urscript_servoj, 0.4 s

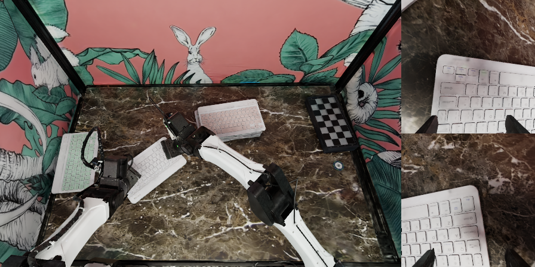R joints 46 147 128 -39 -6 18, 425 150 49, 30 44 -84, 51 -82 -25, 67. L joints -4 77 33 -16 -12 -53, 300 308 55, 51 15 -85, 70 -65 30, 66. Camera 38 31 865, 48 2 -88, 0 -100 -2
servoj([0.8049, 2.5580, 2.2393, -0.6844, -0.1019, 0.3200]) # right
rq_move(68) # right
servoj([-0.0755, 1.3484, 0.5817, -0.2796, -0.2091, -0.9215]) # left
rq_move(70) # left

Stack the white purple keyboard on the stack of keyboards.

servoj([0.8151, 2.5676, 2.2236, -0.6475, -0.0934, 0.3279]) # right
rq_move(69) # right
servoj([-0.0698, 1.3534, 0.5632, -0.3070, -0.2567, -0.9292]) # left
rq_move(69) # left
